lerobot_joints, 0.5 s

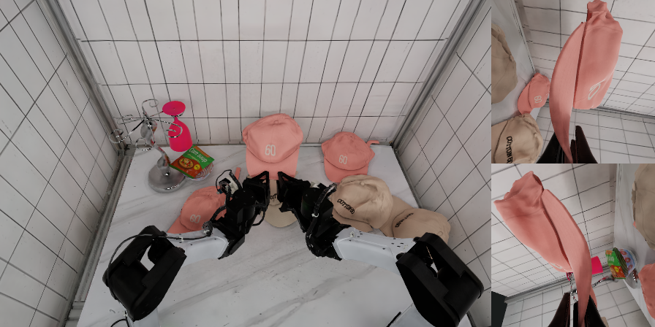R joints 36 96 48 42 14 109, 417 -45 218, 92 38 -12, -22 23 -95, 12. L joints -41 103 53 45 -17 -99, 422 -1 218, 91 -41 -9, 14 9 99, 10. Camera -96 61 903, 64 0 -77, -1 -100 0
{"right_j1.pos": 36.2, "right_j2.pos": 96.0, "right_j3.pos": 47.7, "right_j4.pos": 41.6, "right_j5.pos": 13.7, "right_j6.pos": 109.0, "right_grip.pos": 13, "left_j1.pos": -41.5, "left_j2.pos": 102.6, "left_j3.pos": 53.4, "left_j4.pos": 44.6, "left_j5.pos": -17.5, "left_j6.pos": -99.5, "left_grip.pos": 11}

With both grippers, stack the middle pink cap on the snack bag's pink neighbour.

{"right_j1.pos": 43.6, "right_j2.pos": 97.0, "right_j3.pos": 47.9, "right_j4.pos": 43.2, "right_j5.pos": 13.9, "right_j6.pos": 109.4, "right_grip.pos": 0, "left_j1.pos": -42.7, "left_j2.pos": 90.6, "left_j3.pos": 39.5, "left_j4.pos": 46.7, "left_j5.pos": -26.6, "left_j6.pos": -100.4, "left_grip.pos": 0}
